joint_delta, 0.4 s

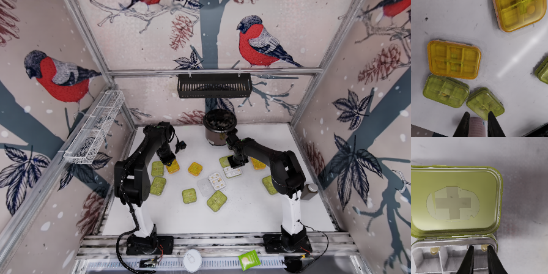R joints 27 121 90 -53 6 9, 388 -124 26, 14 -2 -99, 30 -95 7, 13. L joints -8 109 95 -77 1 46, 354 251 123, -2 0 -100, -81 -59 1, 18. Camera -118 50 887, 65 0 -76, -1 -100 -1

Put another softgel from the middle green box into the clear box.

R496503497498503501499 L500500500500500500501
